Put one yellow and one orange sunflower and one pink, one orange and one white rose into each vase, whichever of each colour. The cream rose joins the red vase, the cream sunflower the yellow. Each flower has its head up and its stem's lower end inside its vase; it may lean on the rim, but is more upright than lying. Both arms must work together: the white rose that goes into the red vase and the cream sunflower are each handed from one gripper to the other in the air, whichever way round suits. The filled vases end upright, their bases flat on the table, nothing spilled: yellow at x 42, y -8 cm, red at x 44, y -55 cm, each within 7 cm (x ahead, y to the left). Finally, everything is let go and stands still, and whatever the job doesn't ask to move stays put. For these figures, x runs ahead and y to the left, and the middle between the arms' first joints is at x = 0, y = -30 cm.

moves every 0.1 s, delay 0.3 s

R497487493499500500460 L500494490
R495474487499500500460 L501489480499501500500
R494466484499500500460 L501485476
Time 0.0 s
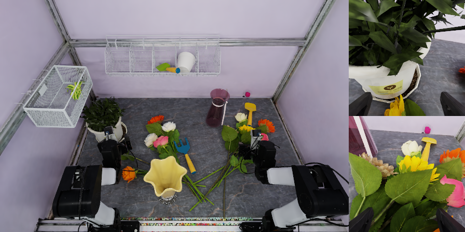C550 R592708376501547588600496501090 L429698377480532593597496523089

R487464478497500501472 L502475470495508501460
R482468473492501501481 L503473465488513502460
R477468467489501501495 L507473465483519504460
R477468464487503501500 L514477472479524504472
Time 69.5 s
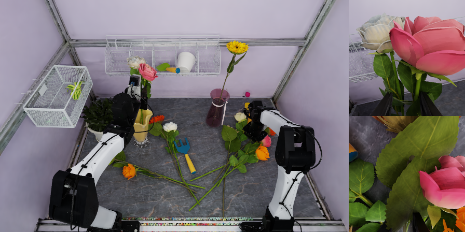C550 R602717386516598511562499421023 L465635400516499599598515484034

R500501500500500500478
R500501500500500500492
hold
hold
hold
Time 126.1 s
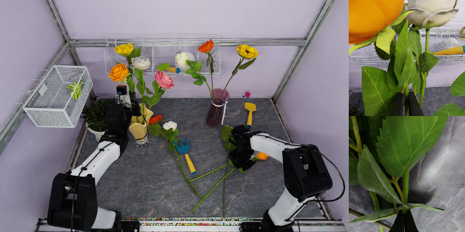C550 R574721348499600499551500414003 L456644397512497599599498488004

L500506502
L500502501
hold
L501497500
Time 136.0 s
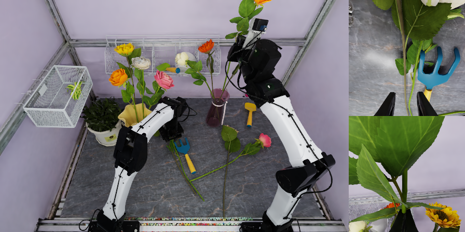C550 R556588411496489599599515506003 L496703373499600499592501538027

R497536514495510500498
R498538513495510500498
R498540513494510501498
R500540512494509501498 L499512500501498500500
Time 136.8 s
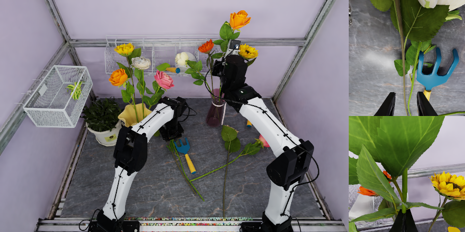C550 R552616422510505599599510489003 L496705373500600499592501538027

R502523504498506503498 L499523500
R501519503498505503498 L498517499
R500518503498504503498 L499516499
R501514502499504503498 L498515499
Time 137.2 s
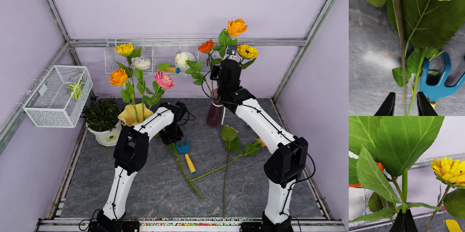C550 R553624424515509598598510484003 L496711373499600499592501539027

R501514501499504502498 L498515497
R501514501499504502498 L498514497
R501513501499504502498 L497514497
R501513501499504502498 L497513497
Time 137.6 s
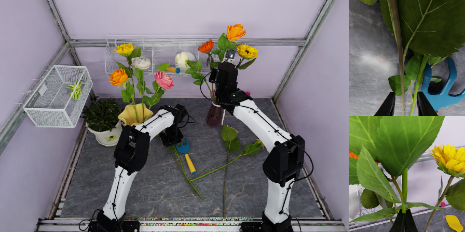C550 R553629425517511598598510481003 L496715373500600500592500539027

R501512501499504502498 L497513496
R501512501498504502498 L497513496
R501510501499503501498 L497511496
R501507500499503501498 L496510495
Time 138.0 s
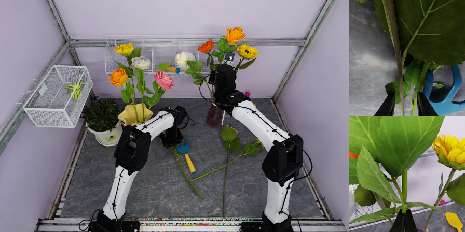C550 R553632426519513597597511480003 L496718374500600500592500539027

R501505499 L496510495
R501504499 L496510495
R501504499 L496510495
R501504499 L496510495
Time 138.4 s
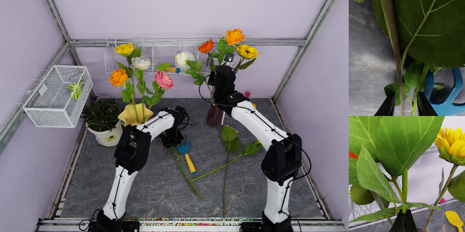C550 R553634426520513597597511479003 L496718374500600500592500539026

R500504499 L496510495
R499503499 L496510495
R499502499 L496510495
R499502500 L496510495
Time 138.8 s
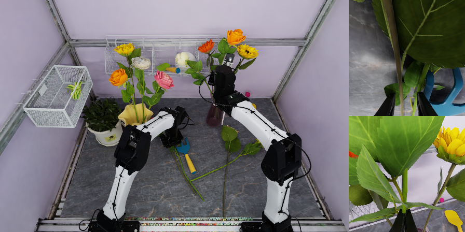C550 R554634426521514597597512477003 L496718374500600500592500539026

L496510495
L496510495
L496510495
L496510495
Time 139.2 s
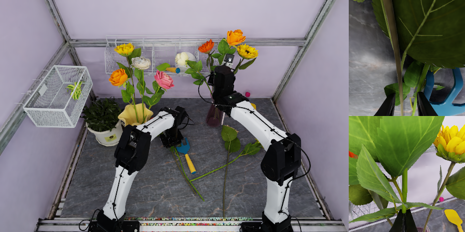C550 R554634426522514597596512476003 L496718374500600500592500539026

R501506501 L496510495499498502474
R501511501498501500498 L496510495498498502474
R502513502 L496508494498498502491
R502509502499501501498 L496506494
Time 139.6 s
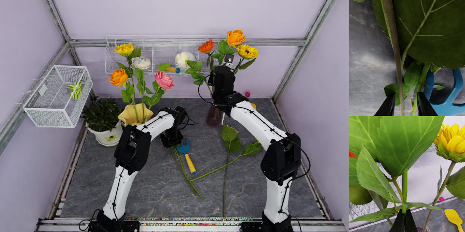C550 R554635426522514596596512476003 L496718374500600501592499539018

R503508502499502501498 L496506494
R504507503 L496506494
R504507503500502502498 L496506494
R504507502 L496506494
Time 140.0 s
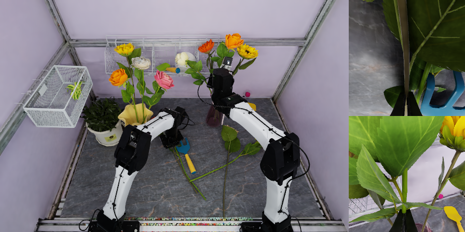C550 R554639427523516596596511475003 L496719374500600501592499540001

R504503502 L496506494
R505500502 L496506494
R504496502 L496506494
R504496501 L496506494
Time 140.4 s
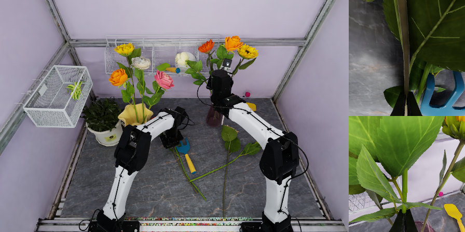C550 R554642427523518595596511474003 L496719374501600501592499540001

R504496501 L496506494
R504496501 L496506494
R504496501 L496506494
R502496501 L496506494
R502497500 L496506494
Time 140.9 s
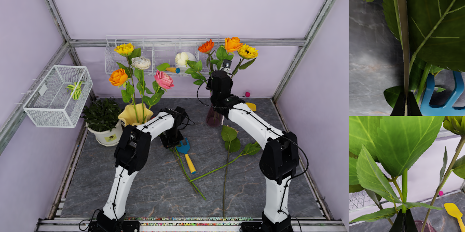C550 R554643427523518595596512474003 L496719374501600501592499540001

R502498500 L496506494
R502498500 L496506494
L496506494
L496506494
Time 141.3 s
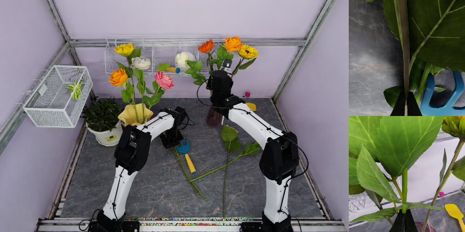C550 R554642427524517596596513474003 L496719374501600501592499540001

L496506494
L496506494
L496506494
L496506494
R500499500499500500532 L496506494
R500499500499500500532 L496506494
R500499500499500500521 L496506494
L496506494
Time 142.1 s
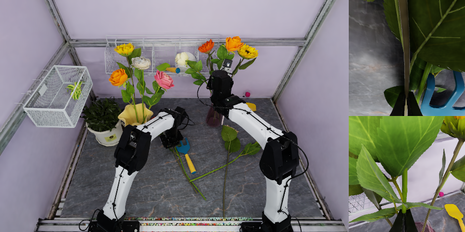C550 R554642427524517596596513474008 L496719374501600501592499540001

R499498500 L496506494
R500497500 L496506494
L496506494
L496506494
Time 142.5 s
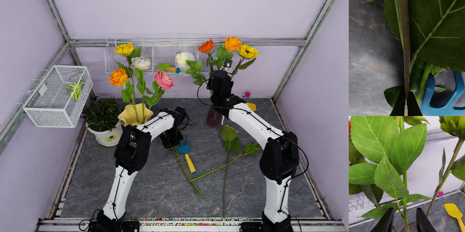C550 R554642427524518595596512474033 L496719374501600501592499540001

R505501489500500500515 L496506494
R511500478500500500515 L496506494
R507499465500500500508 L496506494
R501488457503500501500 L496506494
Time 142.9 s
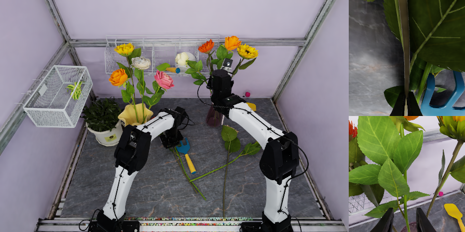C550 R554642427524518595596512474037 L496719374501600501592499540001

R496479458506500502500 L497492492503500504500
R491480461506500503500 L498477490508499506499
R491486465505500502500 L499463488512499509500
R496492476503501502500 L501463493512500507500
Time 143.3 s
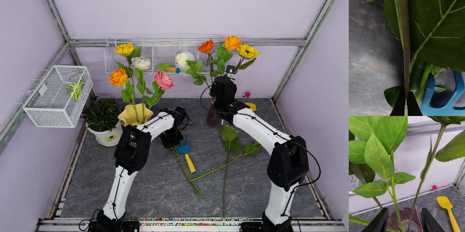C550 R557645418525522594596509473048 L496719374501600501591499540001

R497494474 L509456491514502506500
R496493471 L513453485515503505500
R495494467 L514454482514503505500
R498496463500499502500 L519454477514504504500
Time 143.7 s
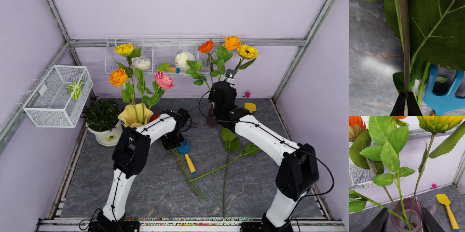C550 R554642410524519595596511473048 L496715371494599508591502541001

R503501460497499502500 L520456476513504504500
R514514464490498503500 L519459472512505504500
R521525471484496505500 L518460468512505504500
R524536479479495505500 L517460466512508504500
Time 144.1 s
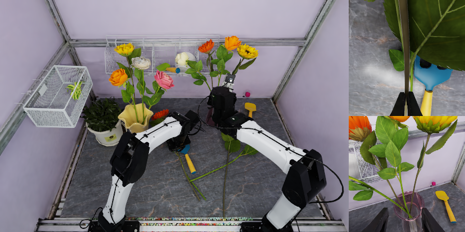C550 R552641401524519595596512474048 L502705366490597520593502536001

R525546483475494506500 L514460465512510505500
R519551483473493505500 L511457467513512505500
R514550482473493506500 L508455469514514505500
R507539482478493505500 L503458476513512504500
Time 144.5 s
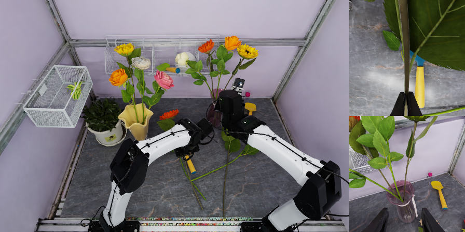C550 R559645394521531593595514473048 L510698356488594530596504528001

R505534482480494506500 L499453481513513504500
R503531482480494506500 L495449484514514505500
R503527483482495506500 L494449486514514505500
R501527484482496505500 L492444489515514504500
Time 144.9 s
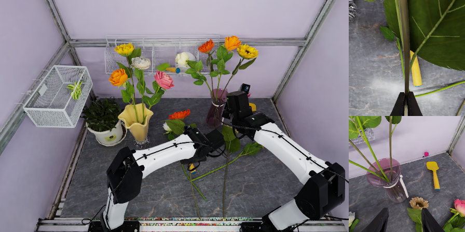C550 R565659390517554582596511473048 L515690346489590542599505515001

R499531483482497504500 L489440493516513503500
R498534483481497504500 L486436496517513502500
R498527486485497503500 L489446497514510501500
R499525485485498503500 L488444500514510500500
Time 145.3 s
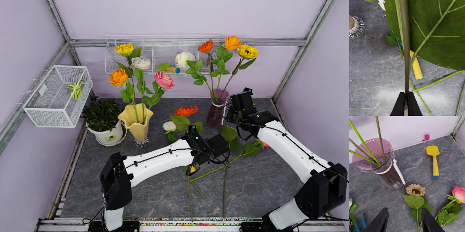C550 R568665386512567573596512473048 L514679342491585552600509503001

R497524485485498503500 L486444502514509500500
R497527483483499504500 L484439502515510500500
R498524485485499503500 L486444501514508499500
R498525483485499503500 L484442503515508498500
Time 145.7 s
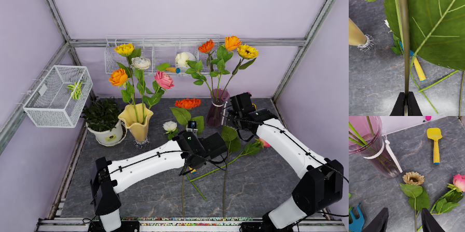C550 R568673383510578562596510472048 L511668342494579561599512495001

R497525482484499503500 L482443504515508498500
R496527480483499503500 L480440505516508498500
R497523483485499502500 L484445505514507497500
R497524481484499502478 L482444508515505496500
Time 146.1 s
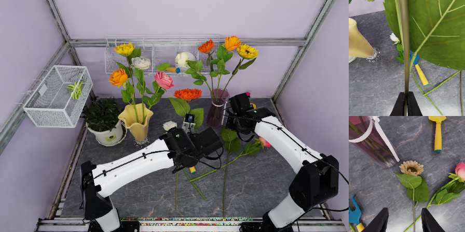C550 R568679379508585551595509471048 L508656343498572569598513489001

R498524481483499502478 L480443511515504496499
R497526480482499503488 L478439511516505496500
R498523481484499502500 L481444509514504495500
R498523480484499503500 L480443508515504494500
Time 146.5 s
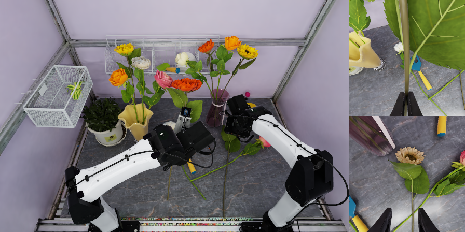C550 R568685376506592539595507470033 L503645344503565576597515483001

R499523480483499503500 L479443509515504494500
R500525480482499503500 L477440511516504494500
R500521482484499502500 L481445508515504494500
R500522481483499503500 L481444507515505493500
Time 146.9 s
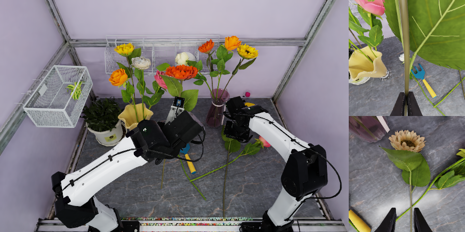C550 R567691372504596527595504469027 L498635348506558581597516482001

R501522482483498503500 L481443507515505493500
R502525482482498503500 L478439510516505492500
R502522482484497503500 L484444506515506492500
R500514484488497502500 L483444505515507491499
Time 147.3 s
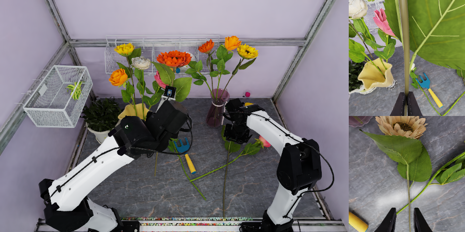C550 R568697370502599514594502467027 L492624352507550586597517482001

R498506487492497502500 L483443505516507491500
R498503489494497501500 L480439507517507491499
R498503490494497501500 L485444503516507491500
R499504489494497501500 L485442502517508491500
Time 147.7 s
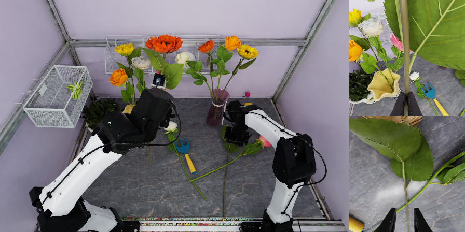C550 R569703368501600504594501466027 L486615357509542590597516483001

R499504489494497501500 L483441504518508492500
R500504490495498500500 L479437506520507491500
R500503493497499500500 L485441501518508492500
R500503495 L486442501519509492500
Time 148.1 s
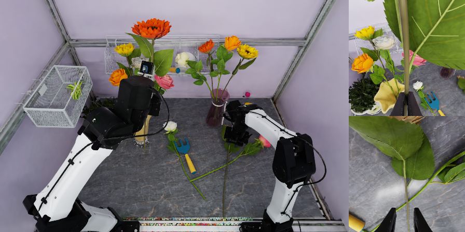C550 R568703368500600502595501467027 L479606362511534593597515483001

R500502497 L485442504520509492500
R500502497 L484445506520508493500
R501502497 L484447508521508493500
R500502498 L485449510522509494500
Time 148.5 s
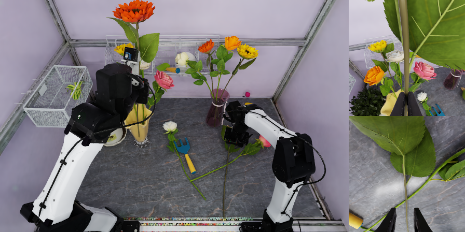C550 R568703366499600500595501469027 L471596368512524596598512485001

L492456505519509495500
L496469506517509497500
L500480507516510498500
L496484508515508498500
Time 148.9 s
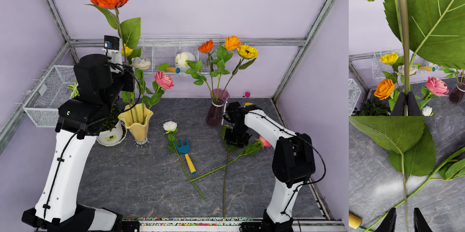C550 R569704365499600498595500469027 L461589374512513598599507487001

L499475498515507498500
L504467491516507498500
L506467489516507499500
L504475490513506499500
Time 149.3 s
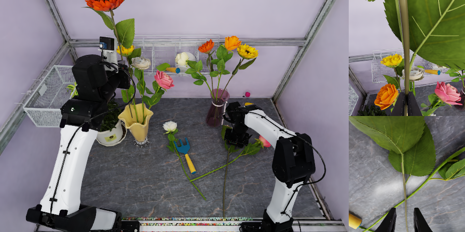C550 R569704365499600498595500469027 L457594382514511598599506485001

L502477490512505499500
L503475488512505499500
L503473487513504499500
L503473487513504500500
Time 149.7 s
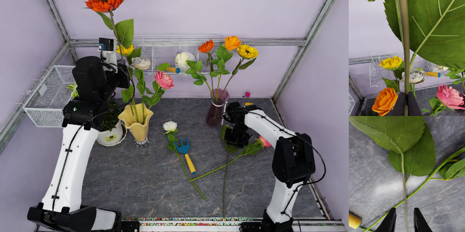C550 R569704365499600498595500469027 L457595384517508598598505483001

L502473487513504500500
L502470486513504500500
L503468484512504500500
L505466483512504500500
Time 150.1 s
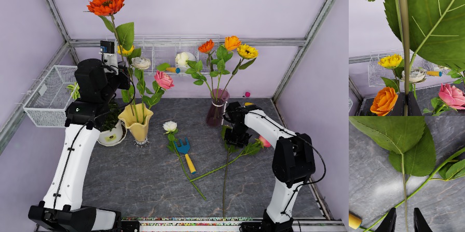C550 R568704366499600499595500469027 L456598386517508598598505482001

L505467483512504500500
L505466483512504500500
L505466483512504500500
L504470484511503500500
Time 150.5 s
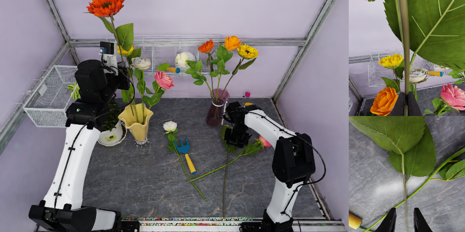C550 R568704366499600499595500469027 L456599387517508598598505482001

L503477489508502500500
L502488495504502500500
L502497500
L501502502
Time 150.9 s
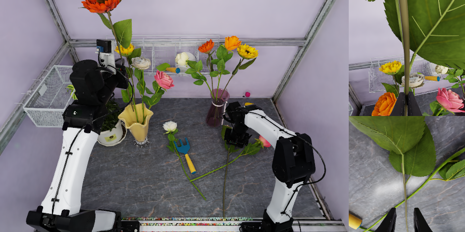C550 R568704366499600499595500469027 L457592383520499598598506480001

L500503503
L499504503
L499505503
L499506503
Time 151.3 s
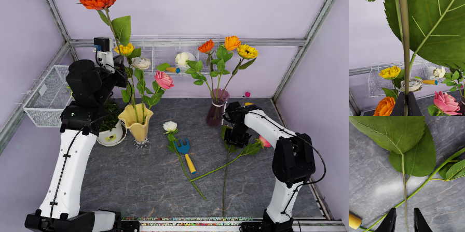C550 R568704366499600499595500469027 L457589382521496598598507479001

L499505503
L499504502
L499503501
L499502500
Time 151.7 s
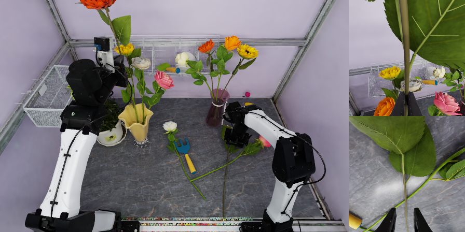C550 R568704366499600499595500469027 L457589382522496598597507479001

hold
hold
hold
L502513503499500501500
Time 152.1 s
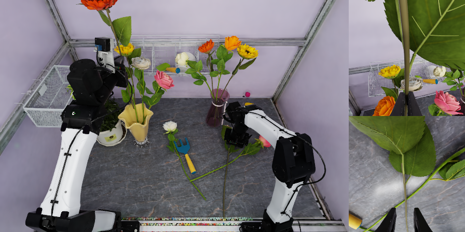C550 R568704366499600499595500469027 L457590383521497598598507479001

L505527507497501502500
L507540510496502503500
L508542510496503503500
L509536508498503503500
L510530506500503503500
L510527505501504503500
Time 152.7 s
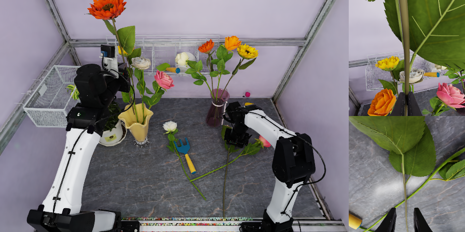C550 R568704366499600499595500469027 L458601386522505598597507478001

L510528505501504503500
R499511500500495500500 L511529506501504503500
R498523500500491500500 L511530506501504503500
R498521501500492500500 L510518504502503502500
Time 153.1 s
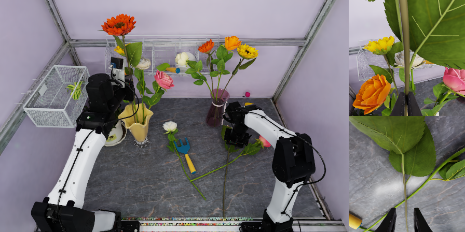C550 R568704366499600499595500469027 L459616389523513597597508476001

R498522504500494500500 L511517505502503502500
R497522506501495500500 L511517506502504502500
R498527504500496500500 L511523507500504502500
R498524502499497500500 L510520506500503502500
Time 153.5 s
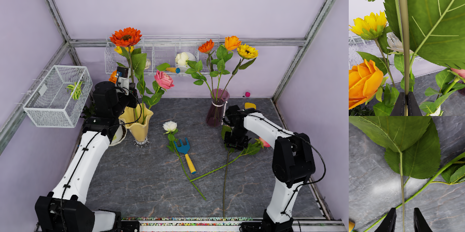C550 R569708364499600498596500472027 L460626391524516596596510474001

R498521503 L509516505500503501500
R498518503 L509513503
R498518502 L509513503501502501500
R498519501498497500500 L508514503
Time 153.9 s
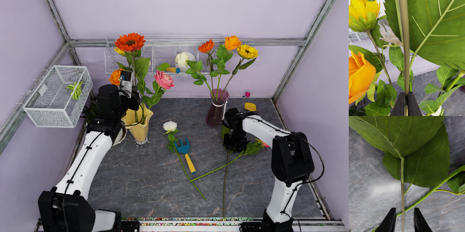C550 R569713365499600499596500474027 L461632393525518595595511472001

R498518501498497500500 L508513503500502501500
R499517500498498500500 L507512503
R499516500498498500500 L508513503500502501500
R499516500498498500500 L508513503
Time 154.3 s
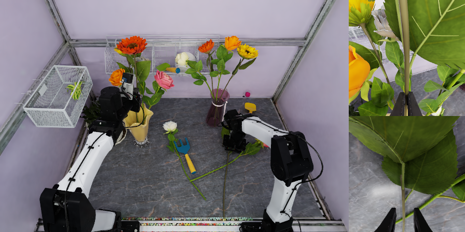C550 R569716366499600500597501474027 L462635394526518595595511472001

R499514500498498500500 L508511502
R499512499498498500500 L507507501
R499510499497498500500 L507505500
R499510499497498500500 L507504500
